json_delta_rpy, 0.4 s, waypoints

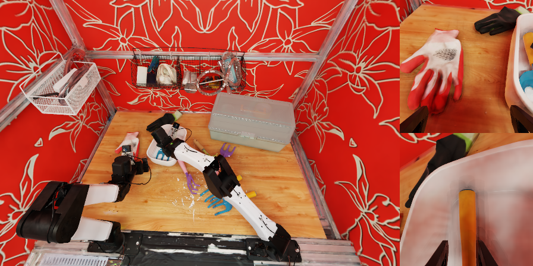R 485 173 41, 74 23 -63, -10 -89 -45, 32. L 346 307 54, 86 12 -49, 15 -99 2, 93. Camera -98 -34 794, 65 3 -76, 4 -100 -1

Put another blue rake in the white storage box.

{"right": {"position": {"x": 0.0, "y": 0.0, "z": 70.0}, "rotation": {"roll": 0.2, "pitch": 0.0, "yaw": 0.2}, "grip": 0.35}, "left": {"position": {"x": 0.0, "y": 0.0, "z": 0.1}}}
